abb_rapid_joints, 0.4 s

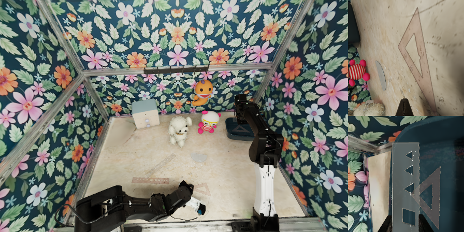R joints -4 139 132 -56 26 92, 565 -430 112, 36 -48 -80, -88 10 -46, 30. L joints -71 94 31 26 -19 71, 183 -40 43, 56 -59 -58, -46 35 -81, 0. Camera -47 37 824, 69 0 -73, -3 -100 -3
T_ROB_R: MoveAbsJ [-4.3,139.2,132.1,-55.9,26.4,91.6], vmax, fine, tool0;
T_ROB_R: g_MoveTo 30.0;
T_ROB_L: MoveAbsJ [-70.7,93.8,30.6,26.1,-19.4,70.6], vmax, fine, tool0;
T_ROB_L: g_MoveTo 0.0;

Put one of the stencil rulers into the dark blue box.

T_ROB_R: MoveAbsJ [-4.5,140.9,128.1,-52.6,26.0,92.8], vmax, fine, tool0;
T_ROB_R: g_MoveTo 0.0;
